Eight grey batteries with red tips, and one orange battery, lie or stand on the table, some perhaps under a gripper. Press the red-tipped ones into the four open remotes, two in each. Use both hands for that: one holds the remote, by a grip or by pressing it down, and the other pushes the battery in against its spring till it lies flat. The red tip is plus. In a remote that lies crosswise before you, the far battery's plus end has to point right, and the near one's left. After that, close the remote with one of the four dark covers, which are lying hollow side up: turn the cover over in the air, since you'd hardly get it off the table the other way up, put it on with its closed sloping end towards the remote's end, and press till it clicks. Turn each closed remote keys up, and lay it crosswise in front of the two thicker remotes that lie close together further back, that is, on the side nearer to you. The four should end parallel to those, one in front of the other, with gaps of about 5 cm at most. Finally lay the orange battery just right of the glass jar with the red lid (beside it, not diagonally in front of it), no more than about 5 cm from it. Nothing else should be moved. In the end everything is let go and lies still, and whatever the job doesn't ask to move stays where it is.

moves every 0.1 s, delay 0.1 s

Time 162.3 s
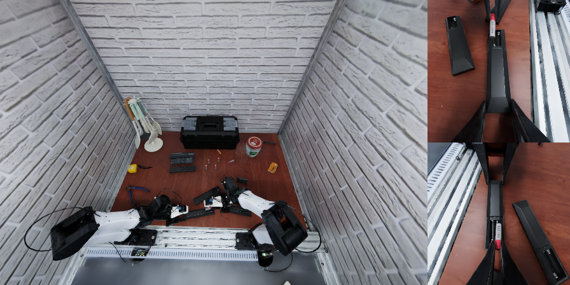C550 R499723315432573492485497599009 L462730308571570510516498401040

hold
hold
hold
hold
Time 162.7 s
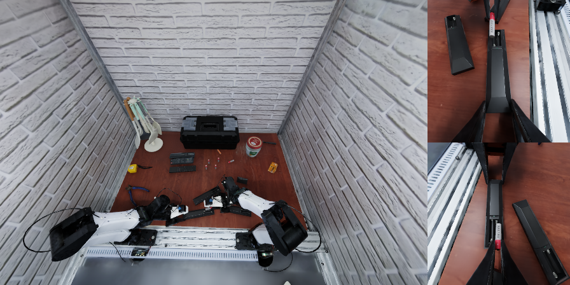C550 R499723315432573492485497599009 L462730308571570510516497401040

hold
hold
hold
hold
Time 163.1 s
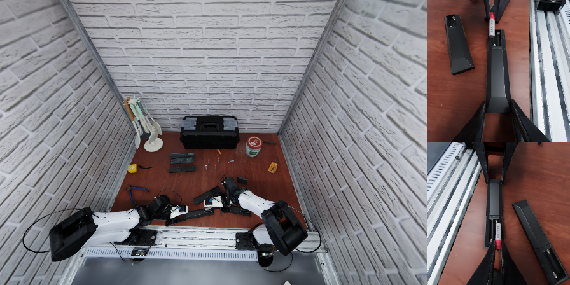C550 R499723315432573492485497599009 L462730308570570509516497401040

hold
R497501500498499499491
R495502500497497497491
R495501501497498497491
